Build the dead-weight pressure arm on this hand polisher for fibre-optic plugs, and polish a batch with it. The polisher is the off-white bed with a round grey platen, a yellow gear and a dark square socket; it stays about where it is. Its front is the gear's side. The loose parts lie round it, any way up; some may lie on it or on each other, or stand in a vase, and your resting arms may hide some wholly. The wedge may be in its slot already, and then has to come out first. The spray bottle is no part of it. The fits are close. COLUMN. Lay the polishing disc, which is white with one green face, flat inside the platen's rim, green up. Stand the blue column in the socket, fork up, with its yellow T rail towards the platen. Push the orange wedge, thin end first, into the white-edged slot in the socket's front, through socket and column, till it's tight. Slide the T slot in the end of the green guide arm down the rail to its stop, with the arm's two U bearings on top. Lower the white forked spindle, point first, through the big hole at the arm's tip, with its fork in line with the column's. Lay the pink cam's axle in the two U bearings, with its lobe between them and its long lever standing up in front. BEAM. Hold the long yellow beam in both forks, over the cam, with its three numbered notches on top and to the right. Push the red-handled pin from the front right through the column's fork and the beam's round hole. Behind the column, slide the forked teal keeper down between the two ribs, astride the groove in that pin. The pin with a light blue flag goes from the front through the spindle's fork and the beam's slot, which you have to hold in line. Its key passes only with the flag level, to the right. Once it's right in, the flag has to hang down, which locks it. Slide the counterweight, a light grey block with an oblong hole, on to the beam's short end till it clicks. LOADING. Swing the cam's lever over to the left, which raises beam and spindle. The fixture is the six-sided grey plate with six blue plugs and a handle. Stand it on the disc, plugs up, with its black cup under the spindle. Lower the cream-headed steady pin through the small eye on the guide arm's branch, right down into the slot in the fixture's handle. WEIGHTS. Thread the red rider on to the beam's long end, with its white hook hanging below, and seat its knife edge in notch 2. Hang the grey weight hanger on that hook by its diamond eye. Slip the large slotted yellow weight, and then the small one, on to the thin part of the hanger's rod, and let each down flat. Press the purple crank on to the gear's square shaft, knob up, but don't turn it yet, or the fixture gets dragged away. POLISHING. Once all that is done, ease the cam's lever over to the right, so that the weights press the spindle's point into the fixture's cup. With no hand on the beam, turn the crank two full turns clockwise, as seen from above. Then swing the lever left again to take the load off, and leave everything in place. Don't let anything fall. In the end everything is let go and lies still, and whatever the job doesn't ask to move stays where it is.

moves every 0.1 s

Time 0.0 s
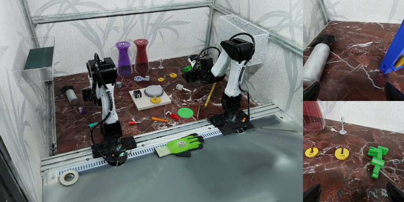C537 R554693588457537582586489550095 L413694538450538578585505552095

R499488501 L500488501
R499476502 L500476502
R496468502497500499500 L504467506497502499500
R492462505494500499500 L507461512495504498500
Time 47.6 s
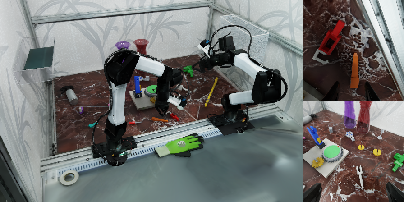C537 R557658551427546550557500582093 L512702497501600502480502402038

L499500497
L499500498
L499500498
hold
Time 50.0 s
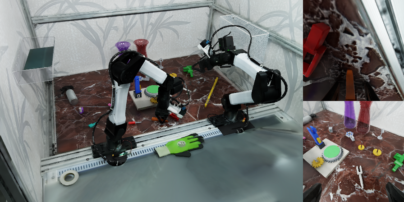C537 R557658551427546550557500582093 L511712495498600503479502402038

L500500502
hold
hold
L500500499500500500462
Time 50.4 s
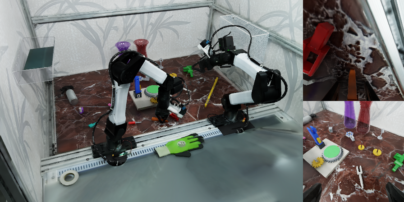C537 R557658551427546550557500582093 L511712496498600504479503402027

L500500499500500500462
L500500499499500500484
L500500500499500500490
L499500500499500500490
L500500500500500500490
L500499499
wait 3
L500495500
L500490500
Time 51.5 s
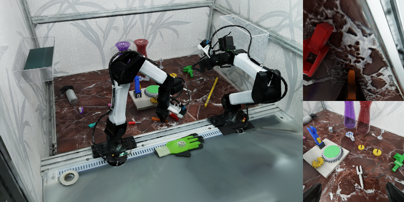C537 R557658551427546550557500582093 L511712495498600504479503402011

L500477502500495498490
L502463505501491496490
L507462510503484491490
L508467513504480488490
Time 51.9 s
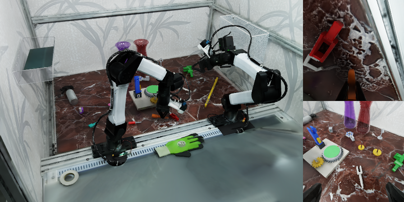C537 R557658551427546550557500582093 L512706496500600504487504401011

L506477513503476487490
L507483513502475487490
L509485513502475486490
L510486514503475484490
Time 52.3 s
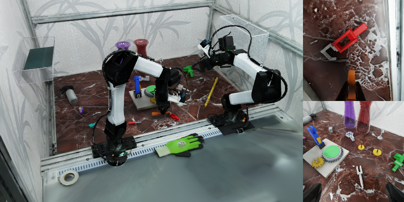C537 R557658551427546550557500582093 L512702499507600506511505401011

L510486515503475484490
L510486516503475483490
L511484518503475482490
L511484518502475482490
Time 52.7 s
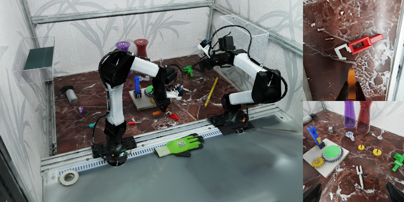C537 R557658551427546550557500582093 L513701502516598510535503407011

L512482519502475482490
L512482519502475482490
L511481519502475481490
L510480519502476481490
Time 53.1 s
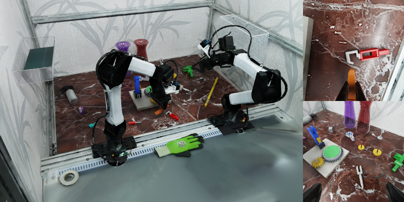C537 R557658551427546550557500582093 L514699506525596514557497418011

L510479520502476480490
L510478520502476480490
L510477520501476480490
L510476521501477479490
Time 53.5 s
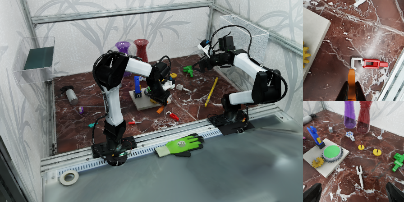C537 R557658551427546550557500582093 L515697509534592519574487434011

L509475522501477479490
L508474521501478479490
L508473521501478478490
L508472521501478478490
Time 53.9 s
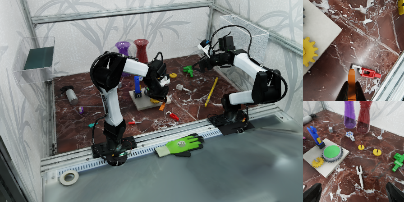C537 R557658551427546550557500582093 L515694513541588524583475450011

L507471521501479478490
L506469521501479477490
L505468521501479477490
L505468521501480477490
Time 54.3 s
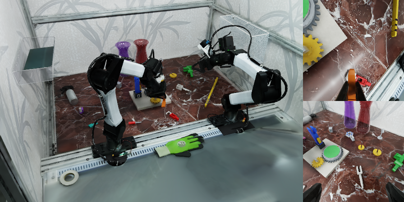C537 R557658551427546550557500582093 L515690517549581531587458474011

L505467521501480476490
L504466521501481476490
L502465520501481475490
L502463520501482475490
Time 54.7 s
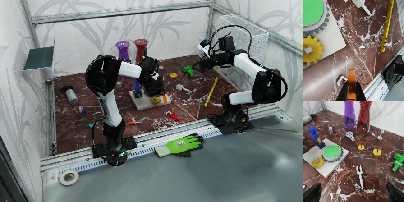C537 R557658551427546550557500582093 L514686520556574538581442494011

L501462519501483475490
L501461519500483475490
R490497498496502499460 L500460518500484474490
R479494495492504499460 L499460517500484474490
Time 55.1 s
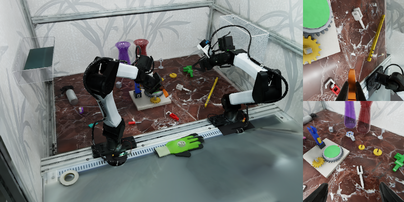C537 R554658550427547549556501583065 L512680524561565545568428512011

R468493491488507500460 L498460515501485474490
R467494491486513501475 L498460514501486474490
R480499497488515501485 L500463512503490479490
R483500496490518502500 L499463512503491480490
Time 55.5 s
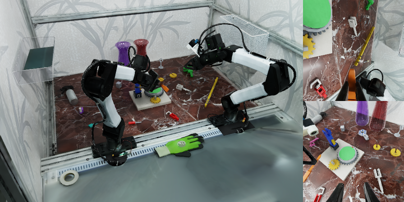C537 R542657544427553543556510582031 L511675526565556550551418526011

R482500494491520503500 L498462512503491479490
R481497493494517504500 L497465510503492481490
R481495491495518507500 L499469508505495486490
R481493491496520509500 L502473507507498491490
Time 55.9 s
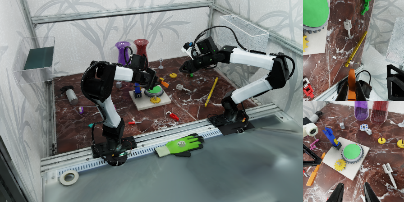C537 R535660537431557544563517576031 L510672528568551553538414534011

R481492488497518510500 L502476506508499493490
R482494485497518512500 L502477506508500495490
R485494485498519514500 L501478505508500495490
R485496483498518515500 L501480505508500496490
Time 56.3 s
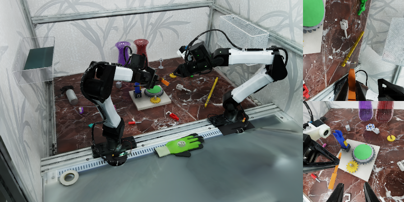C537 R528659529431555547566523571031 L510670528569548554535412533011

R492499492498515512500 L501485504506500497490
R497503497498515511500 L501492503504500499490
R500503496499513510500 L500498501
R499505491499510509500
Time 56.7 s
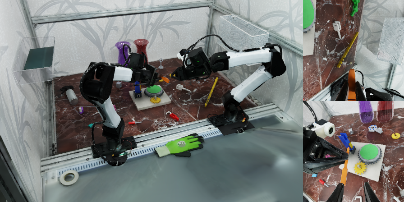C537 R524660522429548551569532565031 L511666529570543557533410528011

R499505492499509508500
R500504497500509508500
R500503498500509507500
R501503499500508506500
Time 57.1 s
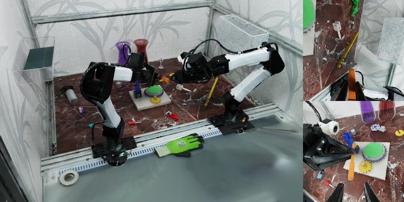C537 R523661518428545553569537562031 L511666529570543557533410528011

R500503498500507505500
R501504499500506504500
R501505498501506504500
R502505501501505503500
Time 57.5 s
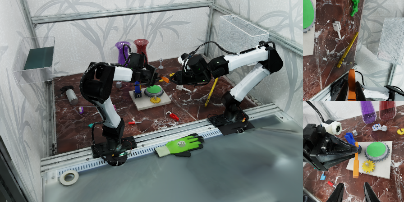C537 R522661515427542554569541560031 L511666529570543557533410527011

R503505503501505502500
R504503505501505501500
R503503505501504501500
R503504504502504500500
